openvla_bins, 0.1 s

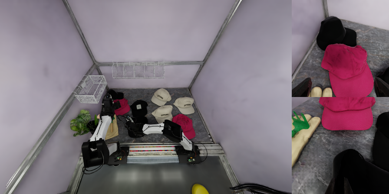R -169 256 849, -52 -9 85, 79 -43 43, 15. L -318 66 827, -24 -26 94, 95 -26 17, 91. Camera 872, 0 -63 -77

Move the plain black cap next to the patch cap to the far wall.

127 118 119 123 123 133 0 128 128 128 128 128 128 255
